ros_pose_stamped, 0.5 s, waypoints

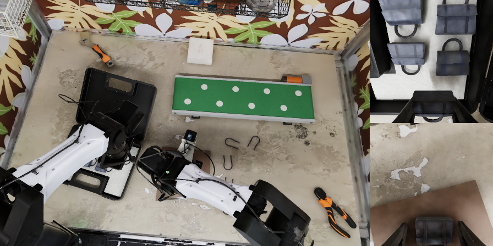R 271 1 26, 49 -15 -86, -26 -97 2, 65. L 260 202 59, 0 11 -99, 97 -24 -2, 45. Camera 62 -3 875, 37 2 -93, 8 -100 1
right_pose: {position: {x: 0.2708, y: 0.0010, z: 0.0262}, orientation: {x: 0.956, y: -0.124, z: 0.264, w: 0.042}}
right_gripper: {position: 0.0653}
left_pose: {position: {x: 0.2595, y: 0.2022, z: 0.0589}, orientation: {x: -0.787, y: -0.614, z: -0.035, w: 0.043}}
left_gripper: {position: 0.0445}

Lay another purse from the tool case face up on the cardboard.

right_pose: {position: {x: 0.2706, y: -0.0002, z: 0.0252}, orientation: {x: 0.955, y: -0.124, z: 0.264, w: 0.045}}
right_gripper: {position: 0.0654}
left_pose: {position: {x: 0.2609, y: 0.2016, z: 0.0652}, orientation: {x: -0.784, y: -0.618, z: -0.038, w: 0.037}}
left_gripper: {position: 0.0368}
